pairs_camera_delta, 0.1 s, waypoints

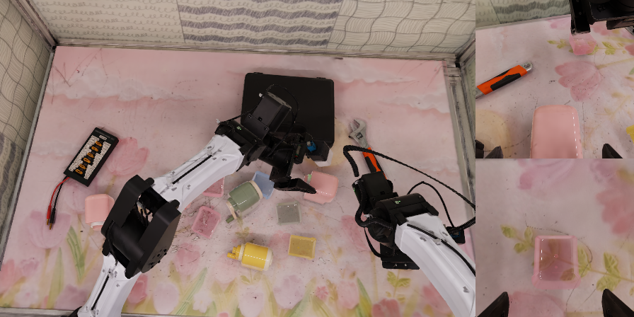R 360 180 820, 54 32 78, -7 94 -33, 77. L 169 33 841, 83 42 38, -30 89 -33, 77. Camera 911, 0 -35 -94

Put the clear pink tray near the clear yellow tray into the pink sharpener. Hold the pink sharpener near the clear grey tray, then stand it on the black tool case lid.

R: position x=+8 y=+5 z=+2 rotation rx=-1.4 ry=+3.0 rz=-0.8 grip=+1 | L: position x=+0 y=+0 z=+0 rotation rx=+0.1 ry=-0.3 rz=-0.6 grip=-1
